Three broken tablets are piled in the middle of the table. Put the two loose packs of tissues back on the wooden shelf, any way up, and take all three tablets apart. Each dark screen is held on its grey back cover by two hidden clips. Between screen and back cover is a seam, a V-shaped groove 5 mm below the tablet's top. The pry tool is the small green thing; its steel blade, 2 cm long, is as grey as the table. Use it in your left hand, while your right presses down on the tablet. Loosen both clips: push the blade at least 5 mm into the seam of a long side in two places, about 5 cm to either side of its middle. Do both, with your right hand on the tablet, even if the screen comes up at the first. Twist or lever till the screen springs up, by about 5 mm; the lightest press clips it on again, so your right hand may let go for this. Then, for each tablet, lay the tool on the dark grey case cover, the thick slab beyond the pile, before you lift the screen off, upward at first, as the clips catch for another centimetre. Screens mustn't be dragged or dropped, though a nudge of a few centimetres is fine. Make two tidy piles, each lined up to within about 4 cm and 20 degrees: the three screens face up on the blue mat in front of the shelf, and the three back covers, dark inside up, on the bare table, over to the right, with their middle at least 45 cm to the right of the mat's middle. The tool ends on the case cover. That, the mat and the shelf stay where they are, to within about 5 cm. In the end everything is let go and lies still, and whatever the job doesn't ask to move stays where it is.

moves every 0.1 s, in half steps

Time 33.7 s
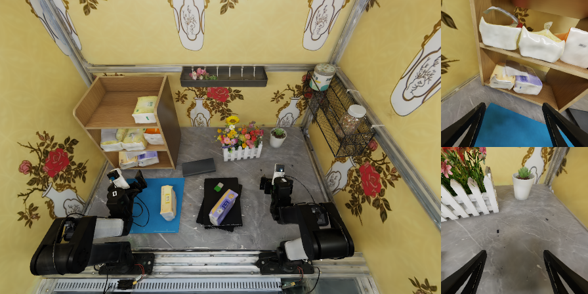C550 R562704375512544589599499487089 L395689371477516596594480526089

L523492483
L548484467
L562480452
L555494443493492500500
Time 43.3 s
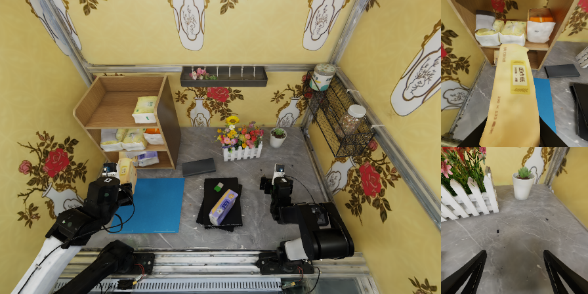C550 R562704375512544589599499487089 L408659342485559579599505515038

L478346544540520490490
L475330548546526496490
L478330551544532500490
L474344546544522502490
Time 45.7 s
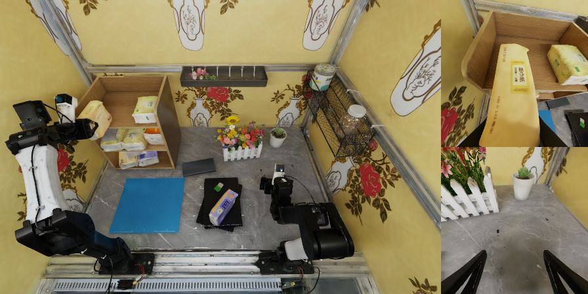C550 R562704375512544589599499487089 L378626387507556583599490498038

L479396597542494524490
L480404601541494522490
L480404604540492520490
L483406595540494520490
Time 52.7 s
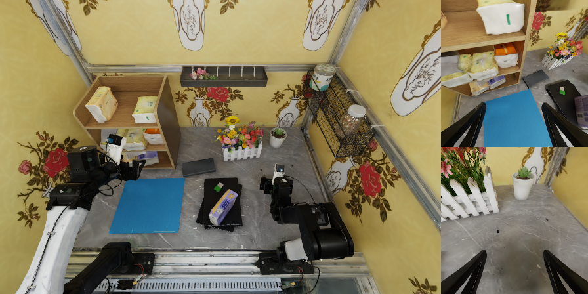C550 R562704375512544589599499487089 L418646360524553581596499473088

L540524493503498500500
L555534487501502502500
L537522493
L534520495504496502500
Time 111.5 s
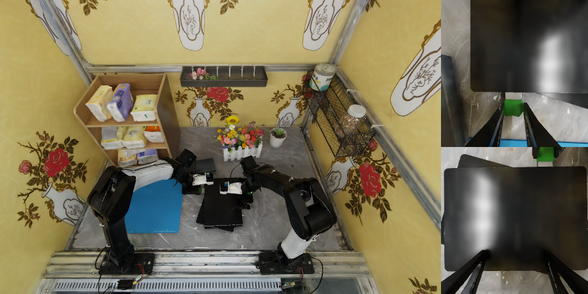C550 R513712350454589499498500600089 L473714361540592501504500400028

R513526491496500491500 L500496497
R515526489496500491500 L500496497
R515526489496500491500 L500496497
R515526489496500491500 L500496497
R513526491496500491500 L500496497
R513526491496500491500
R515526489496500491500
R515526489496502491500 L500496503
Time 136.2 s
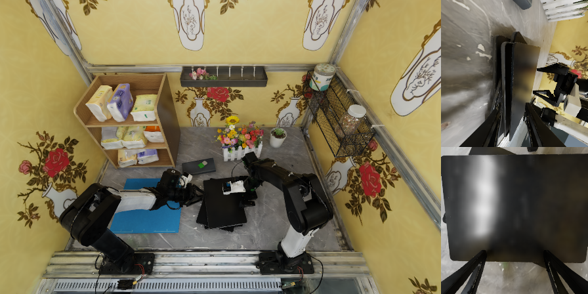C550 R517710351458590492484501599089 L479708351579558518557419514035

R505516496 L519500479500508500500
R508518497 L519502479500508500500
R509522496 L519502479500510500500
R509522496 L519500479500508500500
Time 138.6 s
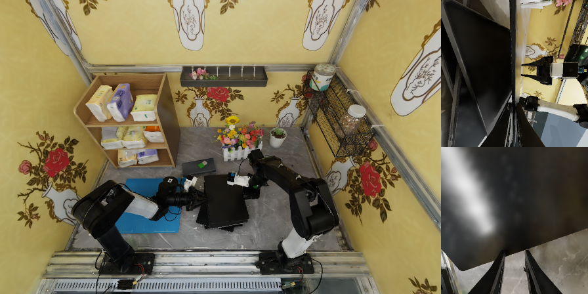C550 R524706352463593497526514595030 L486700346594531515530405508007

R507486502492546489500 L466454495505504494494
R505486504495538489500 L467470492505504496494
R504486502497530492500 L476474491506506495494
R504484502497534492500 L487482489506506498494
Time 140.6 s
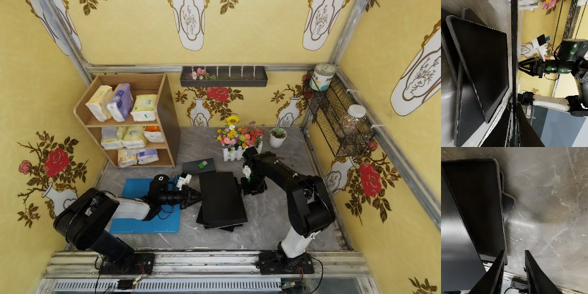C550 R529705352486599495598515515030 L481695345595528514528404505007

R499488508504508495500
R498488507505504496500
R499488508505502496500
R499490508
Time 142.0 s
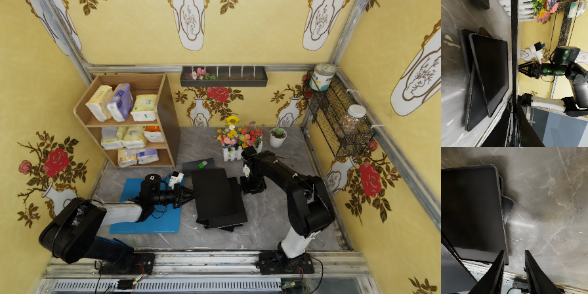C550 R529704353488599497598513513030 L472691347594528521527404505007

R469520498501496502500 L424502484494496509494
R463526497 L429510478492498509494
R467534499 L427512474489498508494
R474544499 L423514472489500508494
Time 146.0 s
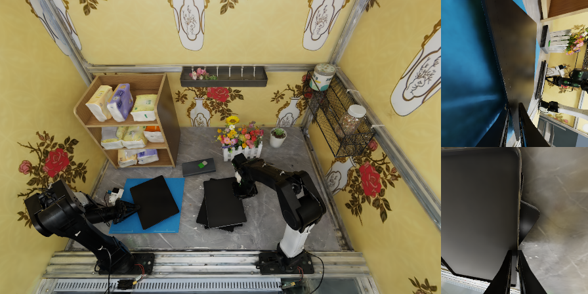C550 R521714353486599497598514516009 L405715342575553539551416517014

R502502496 L508510491483496497500
R502502496 L510504493484496495500
R502502496 L510498493487496492500
R505502496 L511494492488496491500
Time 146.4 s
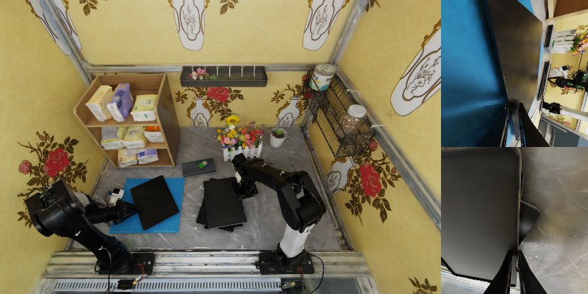C550 R521714353486599497598514516009 L404717341574555539552417519014

R505502496 L511494492488496491500
R505504496 L511494492488496491500
R502502496 L511494492488498491500
R502502496 L511494492490498493500
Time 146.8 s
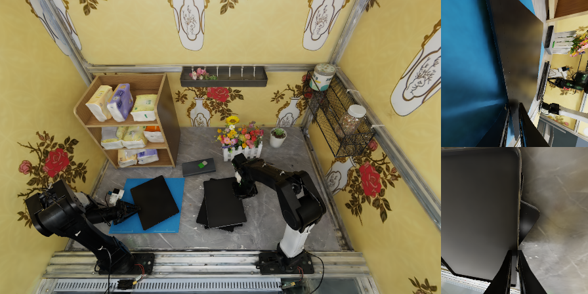C550 R521714353486599497598514516009 L404717342574555539551417521014

R502502496 L510494493492498493500
R505502496 L510494493492500493500
R505502496 L510494493494500495500
R505502496 L506494495
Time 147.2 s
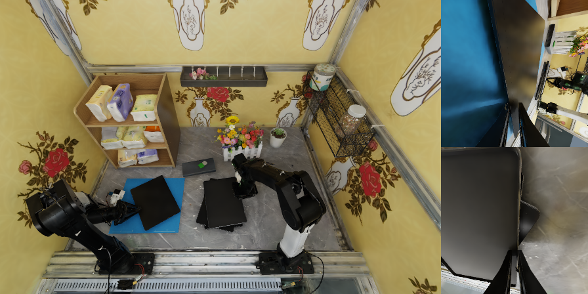C550 R521714353486599497598514516009 L405717341575555537550417523014

R502502496 L503496498
R502502496
R502502496
R505502496
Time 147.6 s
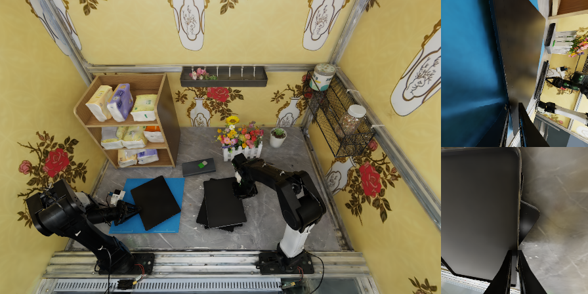C550 R521714353486599497598514516009 L406717340575555537549416525014

R503480498 L484498495503492500514
R504456499 L469498488503482500514
R533452498499502498492 L459496485503476500508
R560450498500504500492 L451500484502476506500
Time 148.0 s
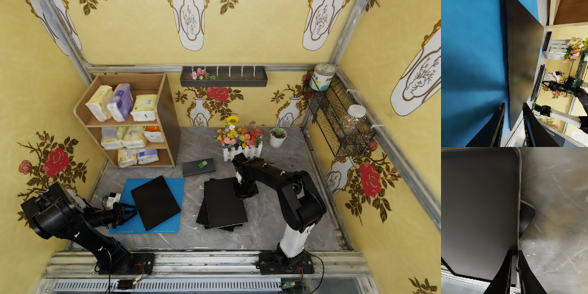C550 R523713352489599496598512515009 L403715339573553544543415530027

R563452498 L462500488503484508500
R568458498504504505492 L480476500503492508500
R565464497505500506492 L495454506503498508500
R558468497506498508492 L499442513503500508500
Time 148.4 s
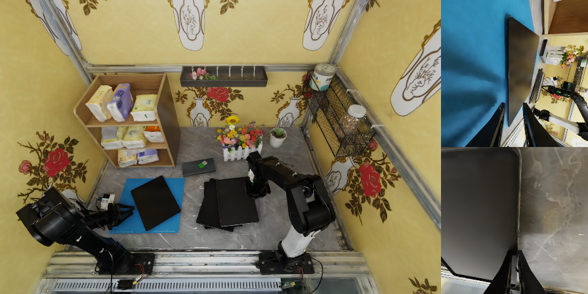C550 R537712351491599495599510508009 L400711338569554548544416531027

R564468500506498508492 L510448520503506510525
R567470500506498508492 L522460526504512512525
R562470499507498510492 L525470527505512514513
R564470500507498510492 L526482533509514518500
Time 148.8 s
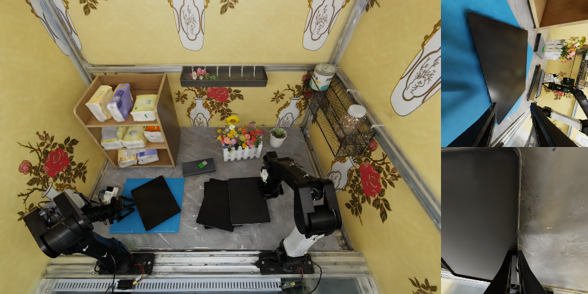C550 R550712351490599495599510503009 L406704340570556544550418526052

R566470499509496508492 L527490540512516523500
R560470501509496508492 L525498544515518527500
R561472502509496508492 L524504547516518528500
R564472503508496507492 L525508548518518531500
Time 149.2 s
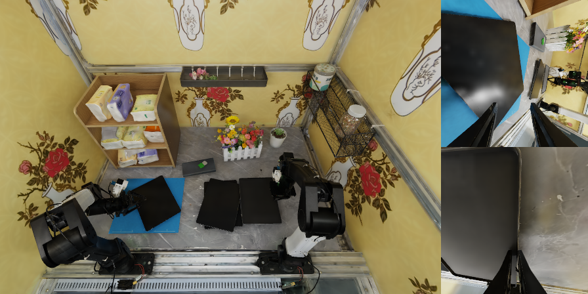C550 R563712350490599496599510499009 L414702344571561536560421516052

R560472503508496507492 L523508548520516530500
R562482504508496507492 L526506555522518533500
R565492507508496507492 L531506562524520537500
R545492511508494507492 L520504557522514531500
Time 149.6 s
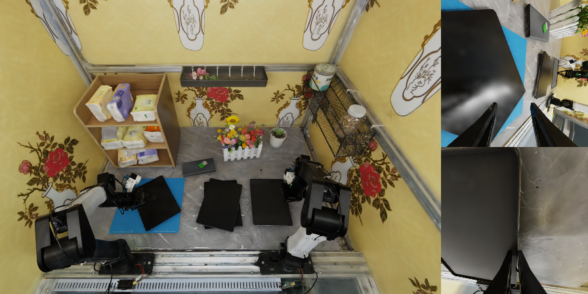C550 R575713347489599495599511495009 L424704347568567528570428502052

R523510518509492506492 L520498567526514533500
R503524525511492505492 L524492577532518536500
R493526525512492506492 L541488586535526541500
R491522519509494506492 L546486593538528542500
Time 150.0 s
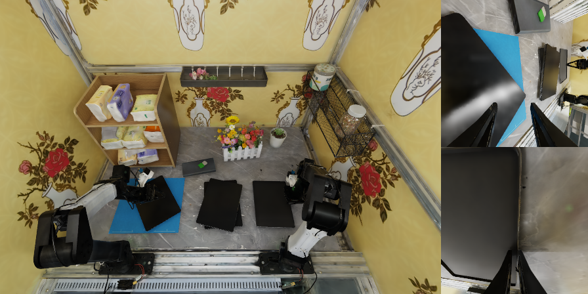C550 R578719348489599497599511496009 L432704351563575523578439485052

R494504519509494506492 L545492596537526540500
R494498512505496506492 L547494595537526540500
R493496510504496505492 L548492596537526540500
R493496510504496505492 L552490598538528539500
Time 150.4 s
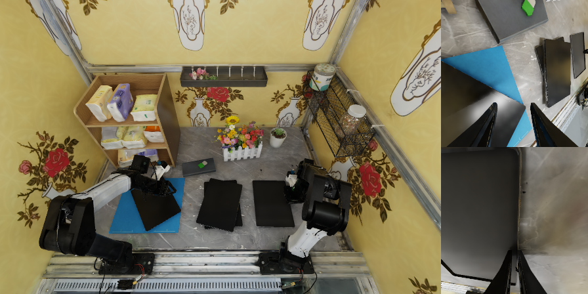C550 R578719349489599498599511497009 L443704358553583518582455465052

R493498510504496505522 L552490598538530539500
R493496510504496505522 L554490597538532539500
R492496509504496505517 L554492594537532537500
R498498507 L553494593537532537500
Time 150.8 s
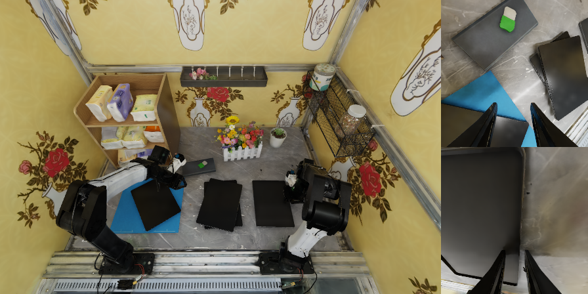C550 R577719349487599498599513497029 L454704367542589519580474445052

R498498507 L550496592536534538500
R498498507 L547498595536534538500
R498498507 L547500602530524528500
R498498507 L545504606524516519500
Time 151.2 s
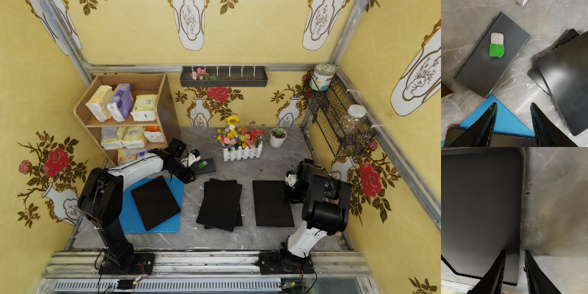C550 R577719349487599498599513497029 L463704377532592521571491431052

R498498507 L541506604519508513500
R498498507 L530502582518504507500
R498498507 L525502571515502504500
R498498507 L522500568514500502500
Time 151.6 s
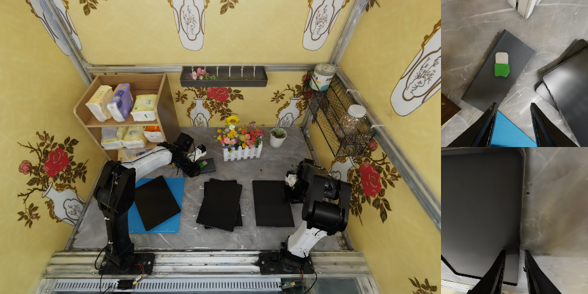C550 R577719349487599498599513497029 L467705385529593521570495429052

R498498507 L524502574516500501500
R498498507 L523504572516500501500
R498498507 L519504563516500501500
R498498507 L518502559514500499500
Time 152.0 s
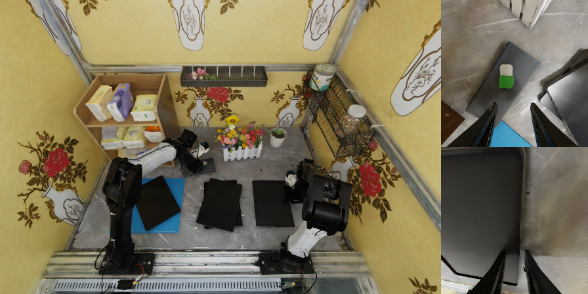C550 R577719349487599498599513497029 L470706391528593522570495429052

R498498507 L516500555514500499500
R498498507 L516500555514500499500
R498498507 L515500554514500499500
R498498507 L515502554514500499500
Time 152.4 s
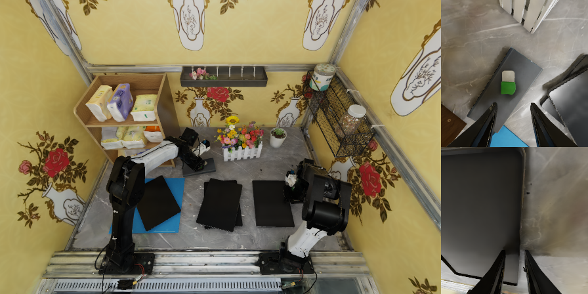C550 R577719349487599498599513497029 L471707393528593522570495429052

R498498507 L513502548514500499500
R498498507 L510502545514500499500
R498498507 L508500541514500499500
R498498507 L508498541514500499500
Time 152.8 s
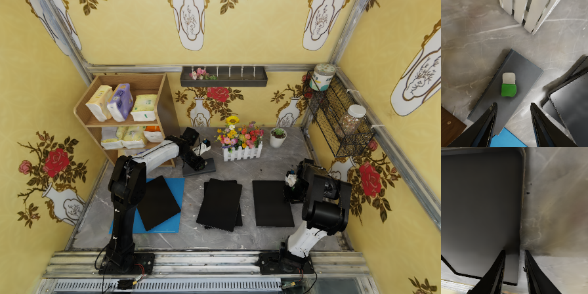C550 R577719349487599498599513497029 L472707394528594521570495429052

R498498507 L508498541514500499500
R498498507 L508500541514500499500
R498498507 L507500537514500499500
R498498507 L504498529512498499500
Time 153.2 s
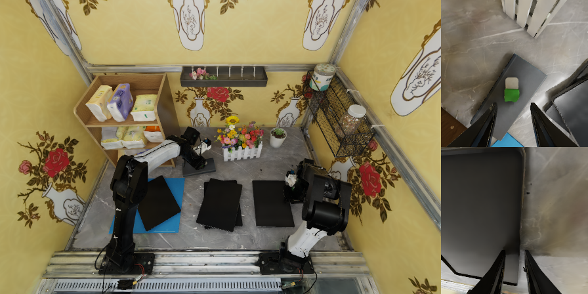C550 R577719349487599498599513497029 L472708397528593524570498428052

R498498507 L503494520509498498500
R498498507 L502492513506500498500
R498498507 L503496508
R498498507
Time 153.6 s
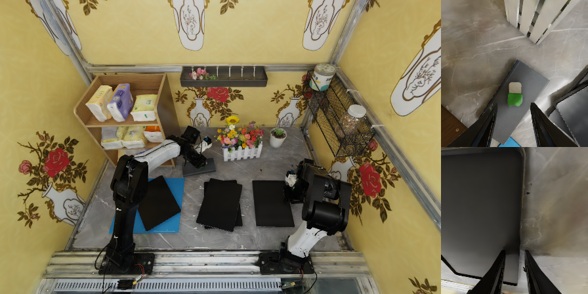C550 R577719349487599498599513497029 L473707399529592528570500428052

R498498507
R498498507 L499502496
R498498507 L499502496
R498498507 L499502496
R498498507 L499502496
R498498507 L499502496
R498498507 L499502496
R498498507 L499502496
R498498507 L498502497
R495468506 L501512494
R495438506 L501522492498504501500
R493408508 L503532488497506500500
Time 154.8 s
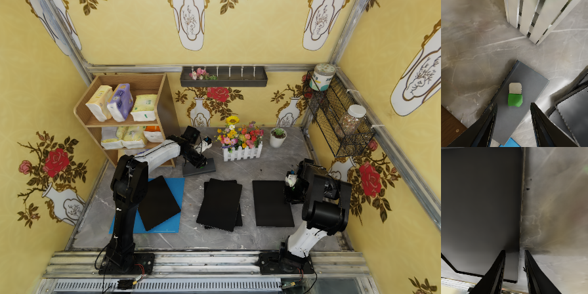C550 R577719348487599496599513497029 L473707399529592528569500428052

R493410515507498502500 L500532490497506500500
R474416512512484503540 L502532493
R450432499513472508540 L505530496
R428446496515458511540 L506532498
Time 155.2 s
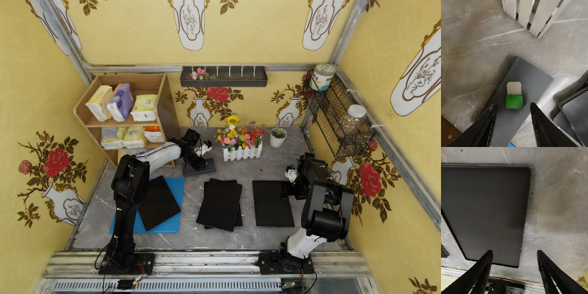C550 R576709349488599498599512502069 L472711398528592526568500427052

R416456497519452513520 L506534498
R408470493521450515510 L506526498
R405476493521448515500 L506516498
R406476500526448515500 L506510498
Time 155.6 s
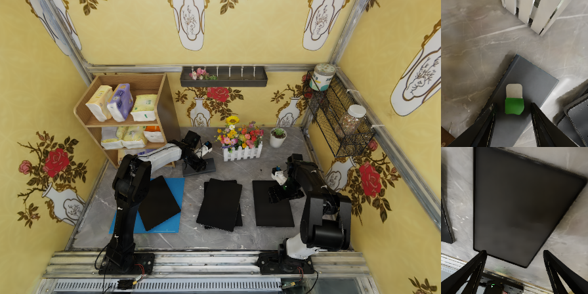C550 R562707346484599500594515529088 L473714398528592527568500427052

R407474509529448516500 L505510496
R408474510529448516500 L504510495
R407474511529448516500 L504510495
R405474510530448518500 L502510493499502498460
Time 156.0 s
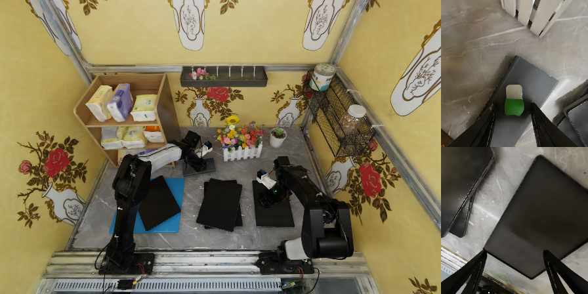C550 R549707344480598504583515554088 L473714399530592527568500426043

R404474508529448519500 L500510493497500500460
R404474508529448519500 L497510492497500502467
R403472509529448519500 L496510491497500502473
R402472508529448519500 L496510491497500502473
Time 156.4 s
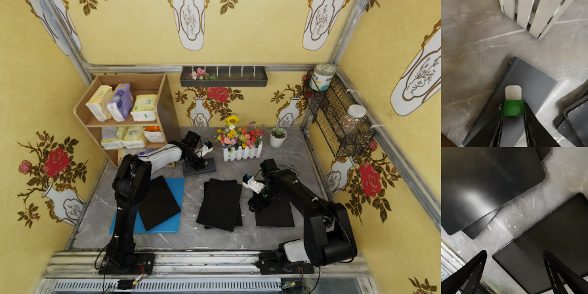C550 R538707343475597506568513572088 L474714399531591528567500426028

R402470508528448522500 L496510491497500502473
R427470512523462518500 L493510490
R431470511521466519500 L493510490495500504490
R433472510520466517500 L492510489495500504490
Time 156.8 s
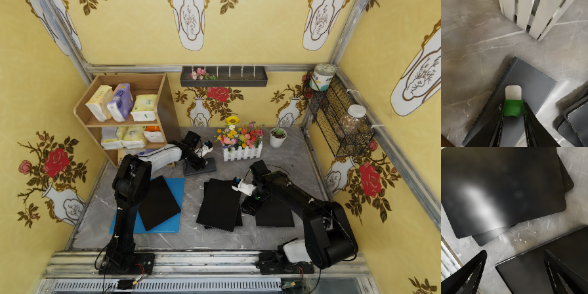C550 R527707343470595508549508587088 L474714399531591528567500426028

R430472506520464517500 L492510489495500504490
R445474506515474517500 L493508490495500504490
R452476505513478515500 L494508492
R454478504511478515500 L494508492
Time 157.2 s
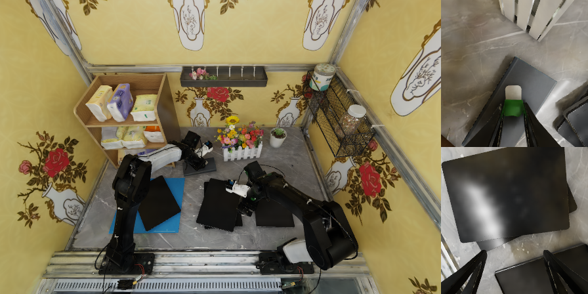C550 R521706343466594510539504592088 L474714399531591528567500426028

R452480503511478515500 L494508492
R455480503509480513500 L494508492
R456478505509480513500 L494508492
R458478504509480513500 L494508492
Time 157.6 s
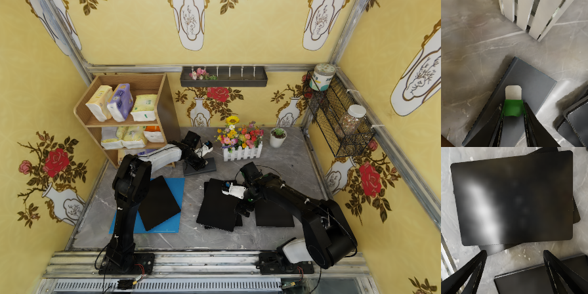C550 R518707342465593509532502595088 L474714399531591528567500426028

R459478505508482514500 L494508492
R460476507508484514500 L494508492
R465476506508486514500 L494506492
R469474508507490512500 L494508492
